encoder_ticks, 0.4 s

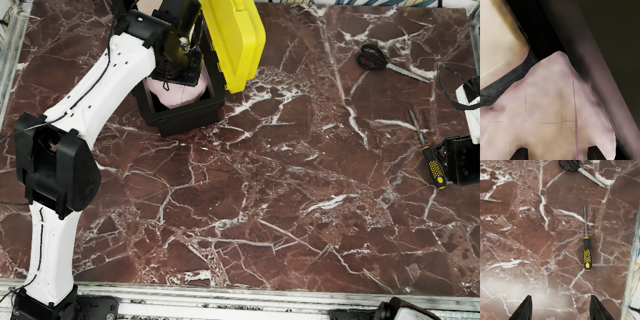R joints -21 73 80 -72 -16 -31, 282 -363 250, 48 11 -87, 23 -97 1, 52. L joints -23 132 122 -63 -4 -14, 486 113 99, 30 -4 -95, -15 -99 0, 43. Camera 18 -37 891, 34 2 -94, 5 -100 -1
1806,2876,2959,1233,1869,1693,52,1788,3553,3441,1333,2002,1888,43

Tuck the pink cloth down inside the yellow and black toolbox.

1806,2876,2959,1233,1869,1693,52,1783,3556,3453,1326,2002,1884,43
